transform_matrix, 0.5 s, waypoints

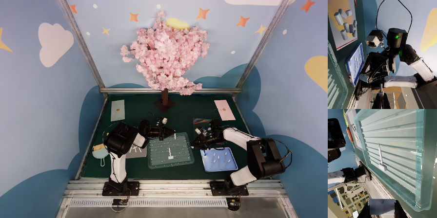R 219 -120 93, -11 84 -53, -11 -54 -84, 31. L 289 5 136, -1 -100 0, 2 0 100, 4. Camera -128 66 883, 63 0 -77, 0 -100 0
right matrix: 0.988 -0.109 -0.108 0.219 0.032 -0.539 0.842 -0.120 -0.150 -0.835 -0.529 0.093; gripper: 0.031
left matrix: 1.000 0.021 -0.013 0.289 -0.013 -0.005 -1.000 0.005 -0.021 1.000 -0.004 0.136; gripper: 0.004

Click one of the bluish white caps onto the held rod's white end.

right matrix: 0.995 -0.055 -0.083 0.195 0.075 -0.141 0.987 -0.023 -0.066 -0.988 -0.136 0.130; gripper: 0.025
left gripper: 0.001
